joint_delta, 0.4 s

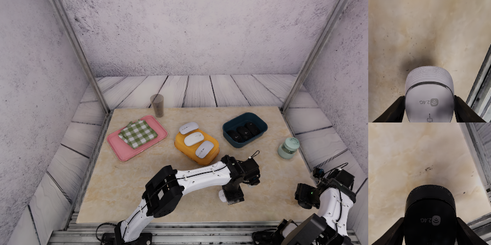R joints -48 59 35 -49 -8 -22, 152 -443 73, 30 -14 -94, -43 -90 0, 61. L joints -67 126 108 -63 2 9, 172 -130 70, 3 -16 -99, -98 -21 0, 61. Camera -131 65 885, 66 1 -75, 0 -100 -1

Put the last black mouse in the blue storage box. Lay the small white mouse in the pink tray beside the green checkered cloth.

R500497501497498497459 L502500512493501501459
